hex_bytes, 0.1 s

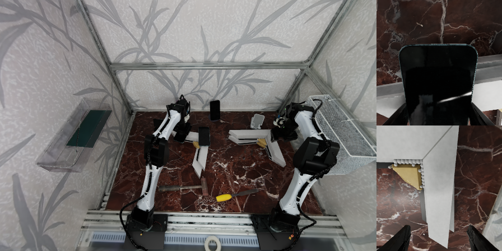R 502 768 482, 0 100 -1, 100 0 0, 67. L -60 806 579, 6 99 13, 93 0 -38, 71. Camera 892, -2 79 62, 100 3 0

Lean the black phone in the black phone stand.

80080080080080080045F83C7F075080E89C7FE5CB
